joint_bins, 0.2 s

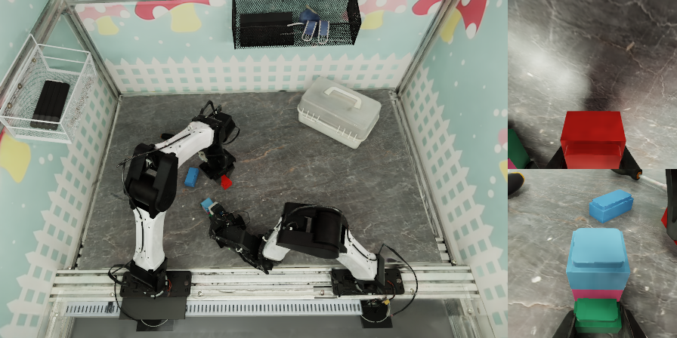R joints 76 126 48 53 34 14, 203 140 14, 72 60 -35, 64 -77 1, 31. L joints -26 120 91 -66 8 -65, 327 123 40, -13 -9 -99, 65 -76 -2, 31. Camera -165 4 948, 50 1 -86, -1 -100 -2

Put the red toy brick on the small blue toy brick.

128 128 128 128 128 128 0 132 104 111 122 127 133 0
